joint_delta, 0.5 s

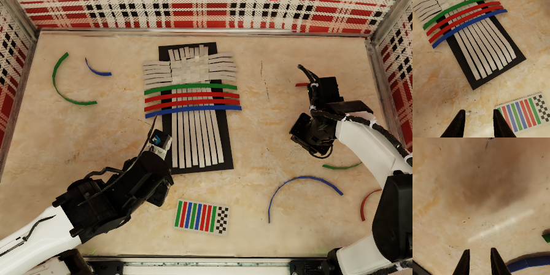R joints 6 97 64 -46 -2 41, 336 -259 60, 19 6 -98, -56 -82 -15, 26. L joints -52 63 49 -40 -18 -21, 221 107 162, 57 -26 -78, -42 -91 -1, 31. Camera -2 8 859, 40 -1 -92, -1 -100 1

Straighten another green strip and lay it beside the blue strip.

R483488521408580747505 L499502500503503503501
